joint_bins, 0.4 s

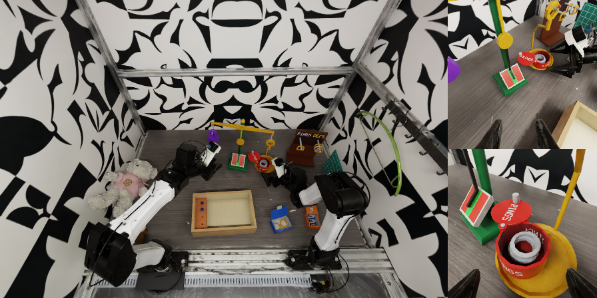R joints 9 107 28 59 -22 -12, 402 -181 72, 80 50 -33, 54 -84 6, 88. L joints -24 73 56 -14 20 13, 330 88 240, 57 -65 -51, -75 -66 1, 32. Camera -123 63 903, 62 -1 -78, -1 -100 0

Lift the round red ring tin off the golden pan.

133 142 141 129 133 130 253 128 128 128 128 128 128 90
